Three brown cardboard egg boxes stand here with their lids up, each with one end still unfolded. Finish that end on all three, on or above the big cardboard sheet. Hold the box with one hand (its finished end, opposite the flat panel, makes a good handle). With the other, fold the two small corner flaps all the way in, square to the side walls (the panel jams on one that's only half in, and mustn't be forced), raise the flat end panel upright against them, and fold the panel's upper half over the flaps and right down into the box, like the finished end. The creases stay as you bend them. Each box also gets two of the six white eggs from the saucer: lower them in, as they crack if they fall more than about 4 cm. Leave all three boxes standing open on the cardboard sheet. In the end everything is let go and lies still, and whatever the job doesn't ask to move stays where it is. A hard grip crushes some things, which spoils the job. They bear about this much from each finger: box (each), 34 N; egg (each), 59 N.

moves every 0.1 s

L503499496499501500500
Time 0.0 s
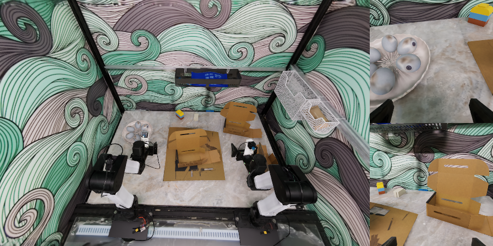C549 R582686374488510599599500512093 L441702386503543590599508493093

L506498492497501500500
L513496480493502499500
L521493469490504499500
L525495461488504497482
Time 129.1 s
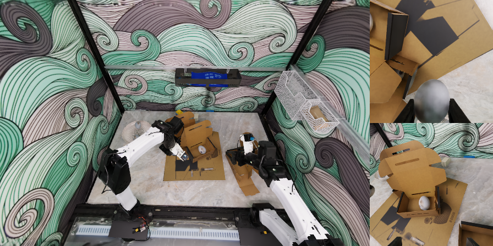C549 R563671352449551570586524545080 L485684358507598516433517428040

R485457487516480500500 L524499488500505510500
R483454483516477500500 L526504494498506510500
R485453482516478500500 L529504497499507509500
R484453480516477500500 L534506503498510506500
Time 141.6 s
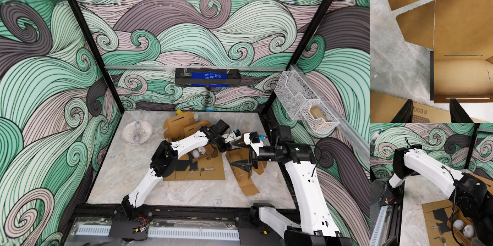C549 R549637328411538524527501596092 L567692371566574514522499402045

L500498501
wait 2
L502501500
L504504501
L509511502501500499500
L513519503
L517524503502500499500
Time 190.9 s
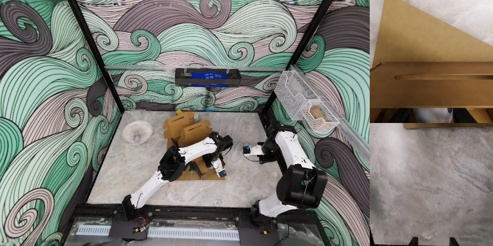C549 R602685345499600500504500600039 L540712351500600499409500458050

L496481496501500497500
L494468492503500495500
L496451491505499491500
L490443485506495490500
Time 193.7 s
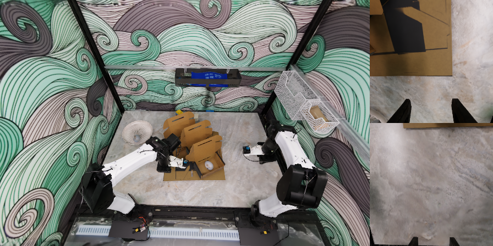C549 R602685345499600500504500600039 L476691338505599512493512401050

L479498524504489495500
L478499525504489495500
L470500531504485495500
L478500524504489496500
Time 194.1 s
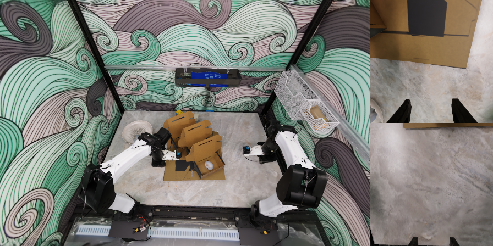C549 R602685345499600500504500600039 L469691345506599513506513401050

L479501524504490496500
L477503526503489496500
L471503533503485496500
L478501527504489497500
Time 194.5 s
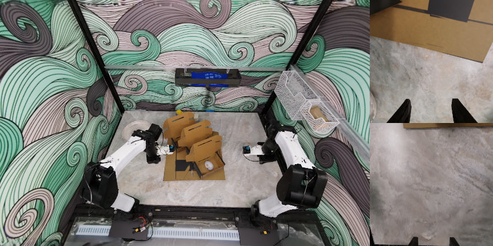C549 R602685345499600500504500600039 L459693352506599513523511403050

L481498529505490497500
L478495532506488496500
L471496539506485496500
L477496531506488497500
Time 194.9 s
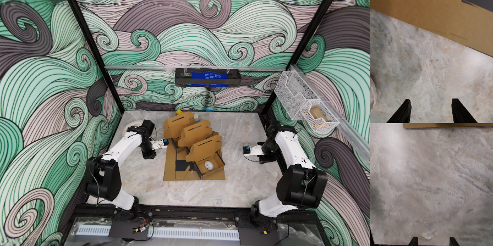C549 R602685345499600500504500600039 L452694359506599514534511407050

L479497530506488497500
L477496532506486497500
L473497535505484497500
L469498539505479497500
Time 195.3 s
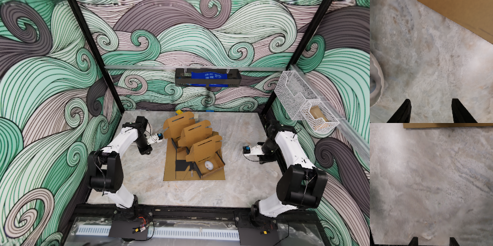C549 R602685345499600500504500600039 L443695367505599515548510413050

L470498539505476497500
L479497530506481497500
L479497529506479497500
L479497529505476497500
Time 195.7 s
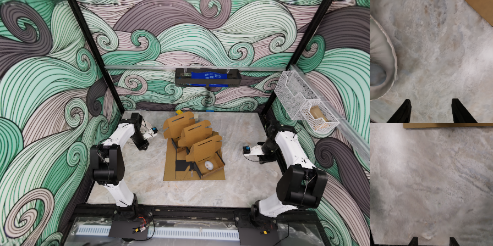C549 R602685345499600500504500600039 L436696375504599516564510423050

L475498535505472497500
L472500536505469497500
L471500534504468497500
L471499534505468498500
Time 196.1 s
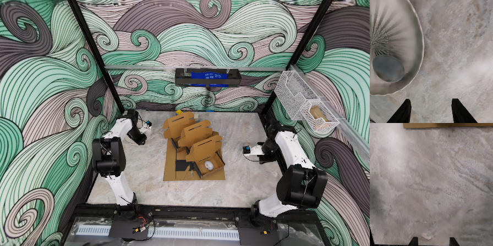C549 R602685345499600500504500600039 L429698385503598517582508443050

L477497525504476499500
L479498520504478500500
L480498519503480500500
L478498520503480500500
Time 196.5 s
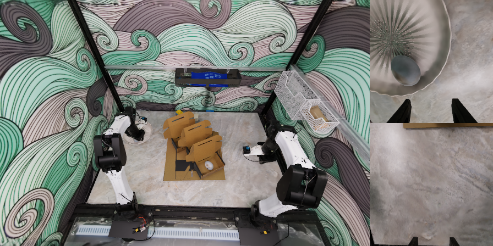C549 R602685345499600500504500600039 L425698391502598519591506460050

L480498516503483501500
L482498511502485501500
L485497510502487501500
L485497511502487501500
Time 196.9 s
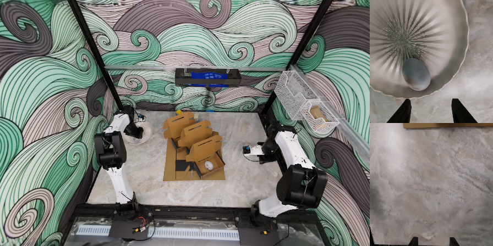C549 R602685345499600500504500600039 L422699394501598519595505470050

L484497510502488502500
L484497508502489502500
L484497508502489502511
L485497509502489502511
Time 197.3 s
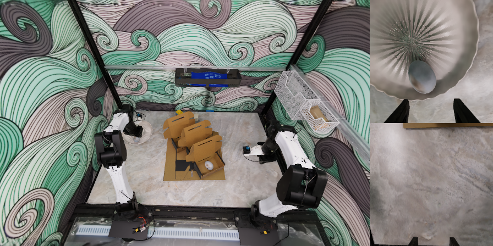C549 R602685345499600500504500600039 L420699396500598519597505478058

L486497507502491502506
L488497505502493502500
L490497503502495502500
L490497503502496502500
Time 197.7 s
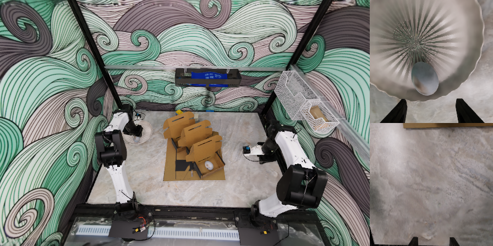C549 R602685345499600500504500600039 L419700397499598519598504481061

L490497504502496502500
L491497504502496502500
L494497504502498502500
L498498503
